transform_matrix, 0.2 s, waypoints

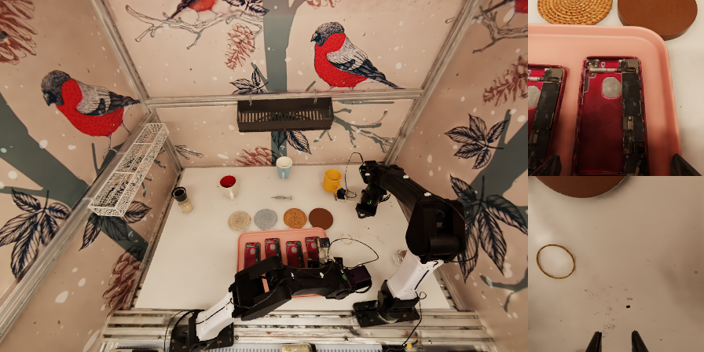R 321 -334 101, -1 0 -100, 82 -57 0, 21. L 182 -132 37, 71 -3 -71, -3 -100 1, 78. Camera -104 80 863, 67 -4 -74, -11 -99 -4
right matrix: 0.567 0.824 -0.006 0.321 0.824 -0.567 -0.001 -0.334 -0.004 -0.005 -1.000 0.101; gripper: 0.021
left matrix: 0.708 -0.033 0.706 0.182 -0.017 -0.999 -0.029 -0.132 0.706 0.009 -0.708 0.037; gripper: 0.078

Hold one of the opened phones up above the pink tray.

right matrix: 0.567 0.824 -0.007 0.321 0.824 -0.567 -0.003 -0.334 -0.006 -0.004 -1.000 0.101
left matrix: 0.712 -0.033 0.702 0.179 -0.026 -0.999 -0.021 -0.128 0.702 -0.003 -0.712 0.031
